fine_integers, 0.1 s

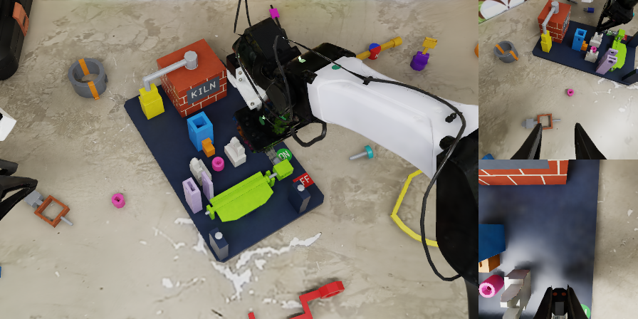R 403 -39 42, 26 18 -95, 50 -86 -2, 17. L 262 267 185, 55 -48 -68, -65 -76 1, 33. Camera 11 17 709, 46 -3 -89, -3 -100 2
40321,-3916,4212,-29000,-7791,-4506,1656,26163,26711,18474,24848,-9037,10787,3293

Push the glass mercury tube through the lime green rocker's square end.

38625,-4839,3138,-29264,-7726,-3747,0,26163,26711,18474,24833,-9042,10787,3374
